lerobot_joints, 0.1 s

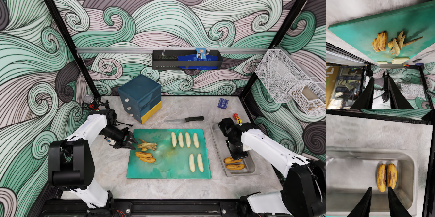R joints 13 85 57 -67 24 98, 235 -321 96, 3 -42 -91, -100 -10 1, 35. L joints 3 98 71 -75 42 -72, 265 206 129, -12 -67 -73, 98 -18 -1, 29. Camera -58 58 799, 65 0 -76, 0 -100 0
{"right_j1.pos": 12.6, "right_j2.pos": 85.3, "right_j3.pos": 57.2, "right_j4.pos": -66.6, "right_j5.pos": 24.5, "right_j6.pos": 98.4, "right_grip.pos": 37, "left_j1.pos": 3.2, "left_j2.pos": 98.1, "left_j3.pos": 70.9, "left_j4.pos": -75.2, "left_j5.pos": 41.6, "left_j6.pos": -72.4, "left_grip.pos": 31}

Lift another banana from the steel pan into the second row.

{"right_j1.pos": 13.0, "right_j2.pos": 86.1, "right_j3.pos": 55.4, "right_j4.pos": -64.2, "right_j5.pos": 25.3, "right_j6.pos": 98.9, "right_grip.pos": 36, "left_j1.pos": 3.2, "left_j2.pos": 98.1, "left_j3.pos": 70.9, "left_j4.pos": -75.2, "left_j5.pos": 41.6, "left_j6.pos": -72.4, "left_grip.pos": 31}
